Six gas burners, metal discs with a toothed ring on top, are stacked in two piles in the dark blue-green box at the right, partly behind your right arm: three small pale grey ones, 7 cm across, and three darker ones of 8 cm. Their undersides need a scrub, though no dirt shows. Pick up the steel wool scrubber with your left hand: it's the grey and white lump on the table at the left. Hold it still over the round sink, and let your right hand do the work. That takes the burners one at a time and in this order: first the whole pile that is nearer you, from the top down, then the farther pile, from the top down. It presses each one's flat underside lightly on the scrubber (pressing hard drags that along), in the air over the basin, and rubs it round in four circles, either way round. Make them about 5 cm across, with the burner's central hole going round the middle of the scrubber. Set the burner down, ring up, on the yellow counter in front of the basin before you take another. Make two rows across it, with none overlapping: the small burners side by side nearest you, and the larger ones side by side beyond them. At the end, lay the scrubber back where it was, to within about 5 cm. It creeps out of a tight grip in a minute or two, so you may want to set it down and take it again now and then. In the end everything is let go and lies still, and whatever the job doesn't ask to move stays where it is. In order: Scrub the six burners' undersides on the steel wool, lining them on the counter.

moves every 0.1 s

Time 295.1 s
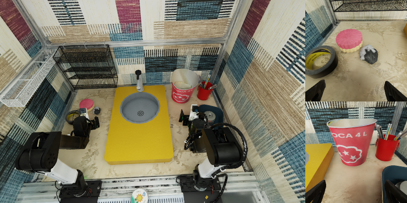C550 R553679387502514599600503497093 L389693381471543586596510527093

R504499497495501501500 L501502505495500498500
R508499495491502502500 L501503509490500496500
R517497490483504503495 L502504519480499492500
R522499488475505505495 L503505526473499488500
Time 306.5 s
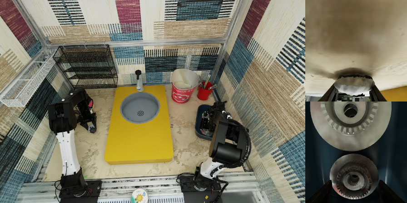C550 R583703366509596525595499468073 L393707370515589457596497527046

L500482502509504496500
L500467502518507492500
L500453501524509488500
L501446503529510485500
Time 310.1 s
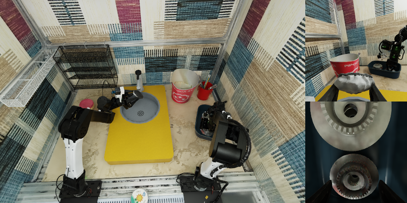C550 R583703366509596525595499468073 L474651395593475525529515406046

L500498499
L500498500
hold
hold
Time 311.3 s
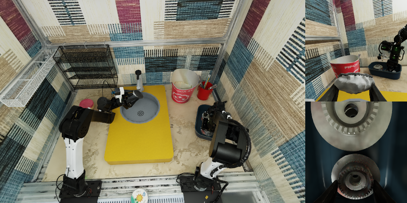C550 R583703366509596525595499468054 L474650395593473525529516406046

R500499500500500500474
R499490498500500500475
R499481496500500500475
R499466495
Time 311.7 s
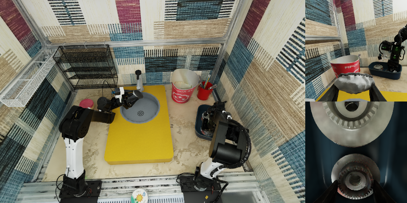C550 R583702365508597523595499469054 L474650395593473525530516406046

R500452498
R497434503503500499490
R493424503
R471431507501496508490
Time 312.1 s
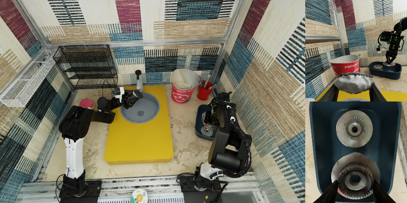C550 R583682367509596527595500470054 L474651395593474525530516406046

R451443509500491516490
R431461512499488523490
R423472514498487526490
R420478518498488527490
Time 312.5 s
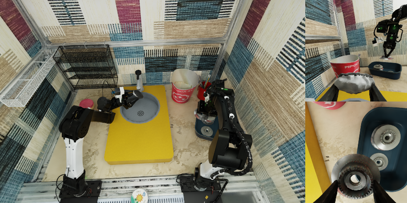C550 R567668373492595530597514482054 L474651395593474525530516406046

R420477521499488528490
R421473524501489528490
R421470526502488528490
R420469526502488528490
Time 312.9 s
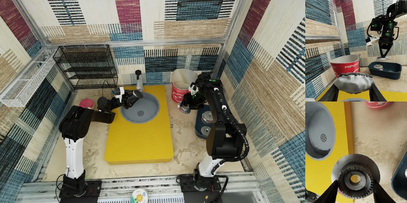C550 R540661381461589525591541498054 L474651395593474525530516406046

R420468526502488529490
R421468525502488528490
R422467526503488528490
R430470525503489525490
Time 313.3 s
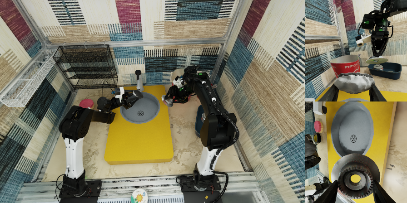C550 R517654388438576519579561510054 L474651395593474525530516406046

R437472523503491522490
R445476520502495516490
R450479518502498511490
R452480517502499507490
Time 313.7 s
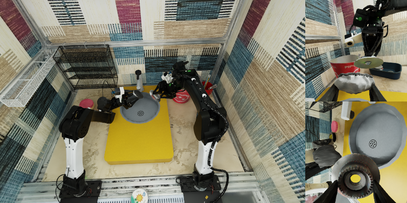C550 R500650393428568515569570515054 L474651395593474525530516406046

R453482517502500505490
R460486517502501504490
R467491516501502503490
R480495512501503502490
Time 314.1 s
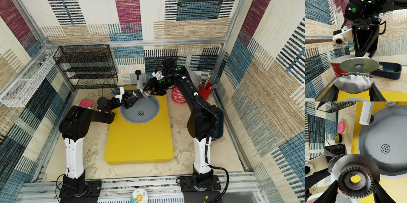C550 R489647396426566514567572516054 L474651395593474525530516406046

R490495511501503501490
R496496508502503501490
R496495508502502501490
R496496506
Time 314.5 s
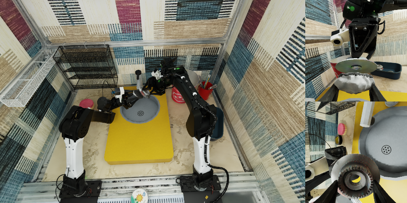C550 R487647397426566515567573514054 L474651395593474525530516406046

R496496506
R496496505
R496497504
R497498503
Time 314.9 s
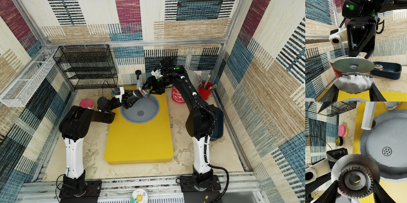C550 R487646398426565516567573514054 L474651395593474525530516406046

R498499502
hold
hold
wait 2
R488505500
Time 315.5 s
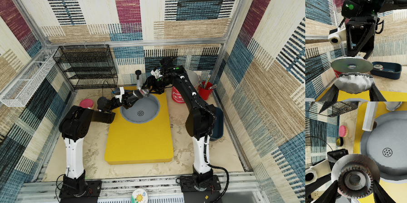C550 R486646399426565517567573515054 L474651395593474525530516406046

R474512500
R467506498
R470499498
R480493494
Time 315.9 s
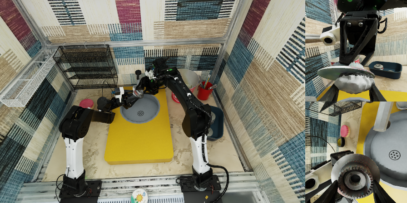C550 R477645399425564518567573517054 L474651396593474525530515406046

R484487486 L502498498
R489494475 L502498498
R494495467497499500490 L502498498
R500498462497498500490 L501497498
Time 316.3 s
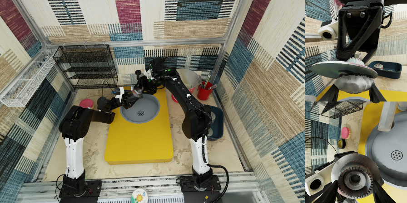C550 R476644396427565520568572515054 L474652396593474526530515406046

R505502460497497501490 L501497498
R510511469497497501490 L501497498
R514517479498498501490 L500497498
R515521491498498501490 L499497499
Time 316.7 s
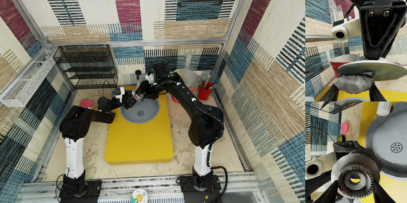C550 R479646389426565520567572515054 L474652395593474525529515406046

R516524499498498500490 L499497499
R512520508498497500490 L499497499
R508517513498497500490 L499497499
R499512518498497500490 L499497500
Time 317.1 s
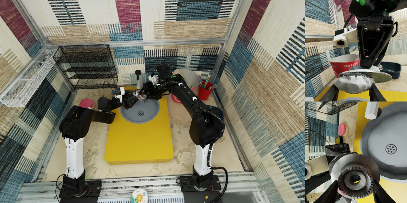C550 R483650393426564520567573515054 L474652395593474525529515406046

R494507520498497500490 L499497500
R487498513498497499490 L499498499
R484493506497497499490 L499498499
R482489495496497499490 L500498498
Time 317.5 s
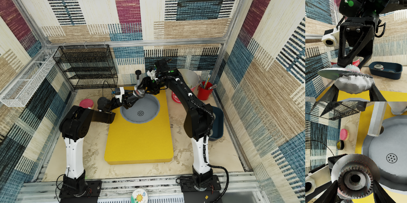C550 R480648401425563521566573516054 L474651396593474526530515406045

R481488486496497499490 L500499498
R484491477495498498490
R488493472494499498490
R496500468494500498490
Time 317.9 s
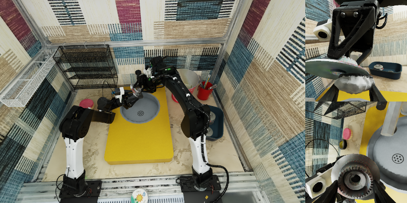C550 R475643399426564521567572518054 L474651395593473525530516406045

R501500462494499499490
R507505459495498500490
R510509463496497500490 L499499502
R514516476497498500490 L499499502
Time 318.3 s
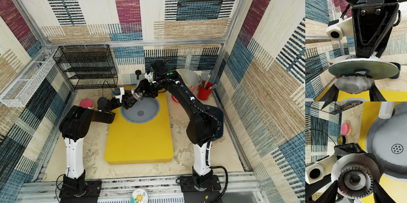C550 R477644391427565519568572515054 L474651395594474524529516406045

R516519486498498501490 L500499502
R516521498498498501490 L500499502
R515521505499497501490 L499498501
R508514512499497500490 L499498501
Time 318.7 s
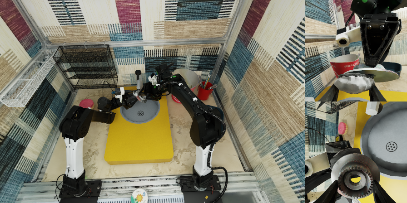C550 R482649390426565519568572514054 L474651395593474525530515406045

R501513518499497501490
R494507520499497500490
R490502518498497500490
R485493508498497500490
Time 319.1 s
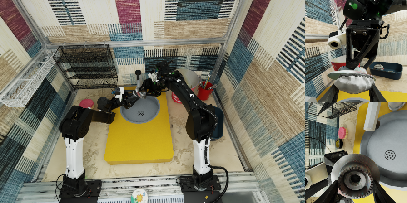C550 R481649399426564520567573515054 L474651396593474526531515406045

R482489501497497499490 L501500498
R481487488496497499490 L501499497
R482486481496498499490 L501499498
R489493473495499498490 L501500498
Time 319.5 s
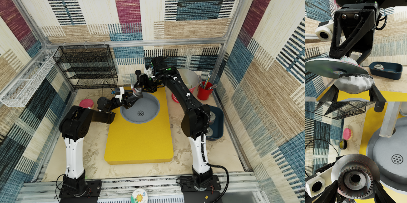C550 R476643400425563520566573519054 L474651396593474526531515406045

R494496469494500498490 L501500498
R500499463495499499490
R504500459496498500490
R510506463496498500490
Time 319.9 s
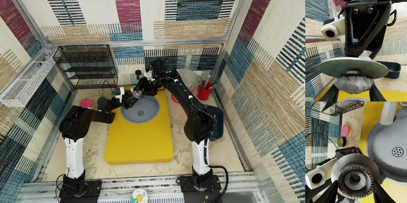C550 R476643394426565520568572516054 L474651395594474524529516406045

R513512472497498500490
R515516485
R518520494
R515519504
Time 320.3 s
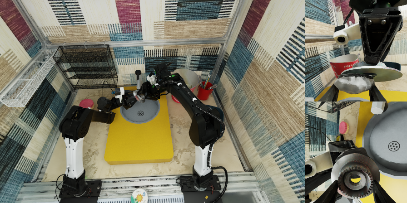C550 R481648390427565519568572514054 L474651395593474524529516406045

R513518510
R504511515500497501490
R497510520499497501490
R490502519 L499502501
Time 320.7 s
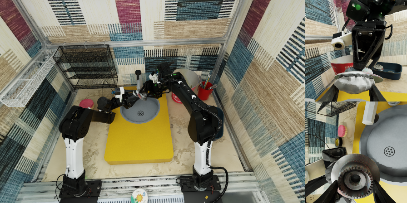C550 R483650395426565520567573514054 L474650395593473525530516406045

R486496513498497500490 L500502500
R483491502497497500490 L500502499
R480487494497497499490 L501502499
R482488482496498499490 L501502499
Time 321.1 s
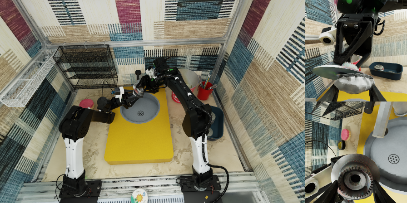C550 R478644401425563521566573518054 L474650396593473526531516406045

R483490476495498499490 L501502499
R491497470494499498490 L501502499
R496497463494499499490 L501502499
R501499458495498499490
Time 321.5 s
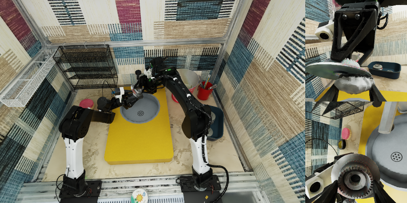C550 R476643397427565521568572516054 L474651395593474524529516406045

R505503457496497500490
R510510468497497501490
R515517479498498501490
R516520492
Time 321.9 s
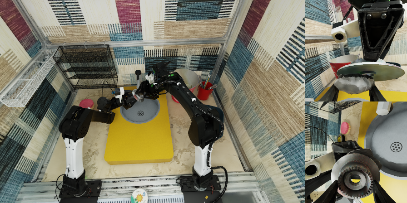C550 R479646389426565519568572515054 L474651395594474524529516406045

R517522500498498501490
R512518508499497501490
R506517513499497500490
R497512518499497500490
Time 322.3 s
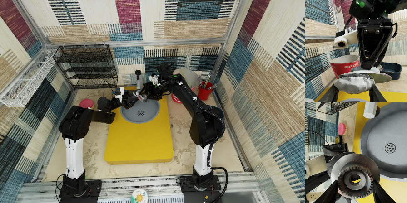C550 R483650393426565520567573515054 L475651395593474525530515406045

R492506521499497500490 L499501501
R486499515498497500490
R484494507497497500490
R482490496496497499490 L501501498
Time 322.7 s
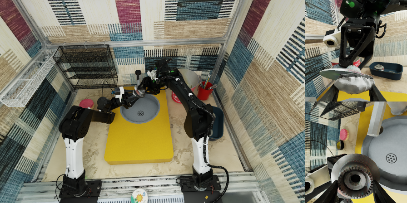C550 R480647401425563521566573517054 L474651396593473526531515406045

R480488487495497499490 L501501498
R484489477495498499490 L501501498
R488493471494499498490 L501501498
R495500476494500498490
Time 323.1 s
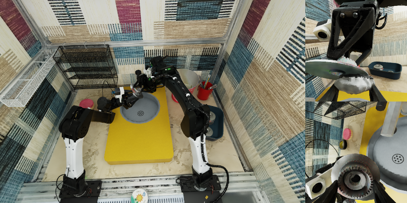C550 R475643399426564521567572518054 L474651395593474525530516406045

R498499471495499499490
R501499467495498500490
R502499466496498500490
R500499473496498500490 L499499502
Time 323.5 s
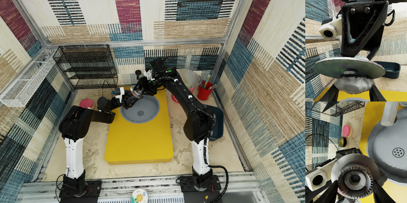C550 R476643393426565520567572516054 L474651395594474524529516405045

R501501479497498500490 L499499502
R502503483 L499500502
R505505483 L499499502
R506505482497498500490 L499499502
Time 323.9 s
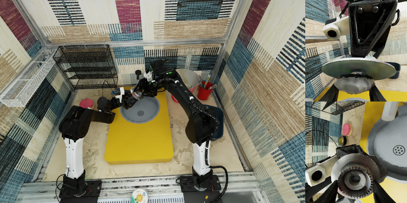C550 R476643391426564519567572516054 L474651395594474524529516405045

R507505483497498500490 L499500502
R508506483497498500490 L499500502
R507505484497498500490 L499500502
R505504486497498500490
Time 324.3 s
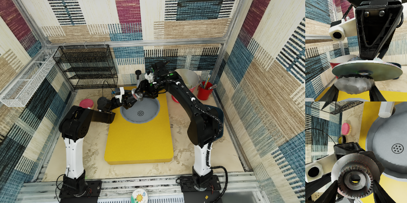C550 R478644390426564520567572515054 L474651395593474525529516406045

R503502487497498500490
R503502487498498500490
R500500500500500500490
hold
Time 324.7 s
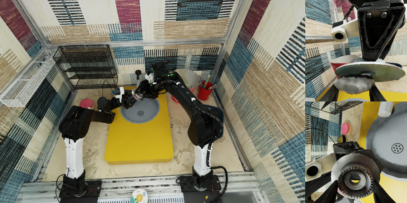C550 R478644390426564520567572516054 L474651395593473525530516406045

hold
hold
hold
hold
hold
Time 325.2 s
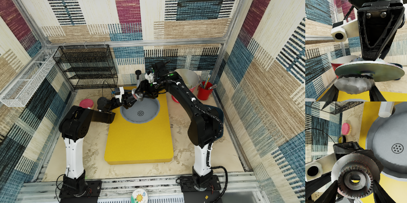C550 R478644390426564520567572516054 L474650395593473525530516406045

L501502500
L501502500
L501502500
L501502500
L501502500
L501502500
L501502500
L501502500
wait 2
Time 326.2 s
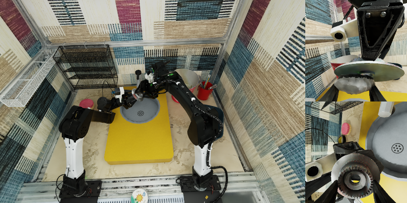C550 R478644390426565520567572515054 L474651395593473525530516406045

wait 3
R509493498
R519486497
R530492477502497492490
R538499457505493485490
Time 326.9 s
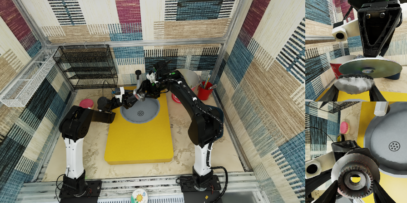C550 R482644388428567518570570515054 L475650395593474524529516406045

R536513436508489478490 L498501501
R533520424510487473490 L498501501
R510534432512486470490 L499501501
R492547446512486469490 L499501501
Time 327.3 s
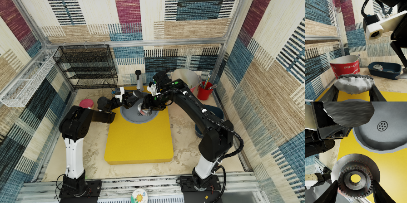C550 R488649368441580514580554528054 L475650395593474524529516406045

R476558465512488469490 L499501501
R469563480512491470490
R466560491514493472490
R465560494514495473490
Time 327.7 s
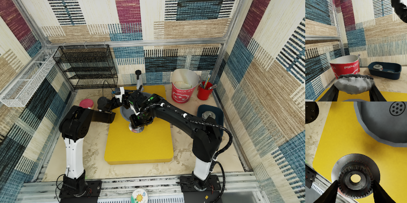C550 R475668353464593512584527548054 L475650395593474524529516406045

R472550498512497477490
R477538502512499481490
R484523512511501489490
R488515516510503494490
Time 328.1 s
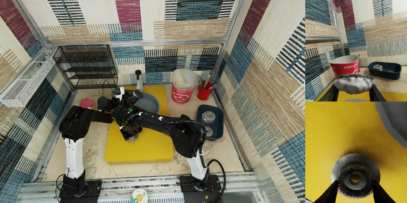C550 R465686349484597516583505556054 L475650395593474524529516406045

R492513518508503497490
R492514518506503498490
R492514517505503499490
R492514517504502499490
